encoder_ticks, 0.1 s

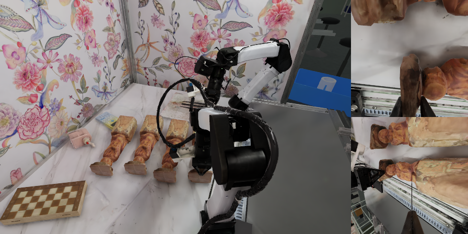R joints 30 53 48 -61 -31 33, 128 -131 171, 4 61 -79, 7 -79 -61, 1. L joints -64 81 51 -60 0 -74, 95 105 73, -1 0 -100, 18 -98 0, 24. Camera 11 595 675, 28 -75 -59, -94 -34 -1
2387,2651,2590,1351,1697,2428,1,1318,2966,2628,1362,2050,1200,24

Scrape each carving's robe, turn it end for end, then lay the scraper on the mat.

2321,2481,2511,1299,1701,2422,0,1318,2966,2628,1362,2050,1200,0
